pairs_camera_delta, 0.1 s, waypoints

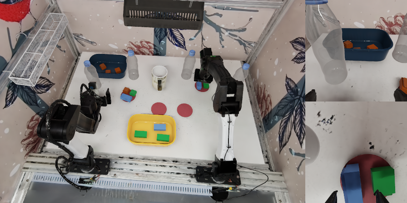R 291 -125 1135, 4 28 96, 98 16 -9, 44. L -287 -60 1012, -2 -71 70, 100 1 3, 91. Camera 946, 1 -53 -85

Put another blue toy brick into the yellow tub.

R: position x=-3 y=+8 z=+13 rotation rx=-0.1 ry=-1.2 rz=-1.0 grip=+1 | L: position x=+0 y=+0 z=+0 rotation rx=+0.1 ry=+0.0 rz=+0.0
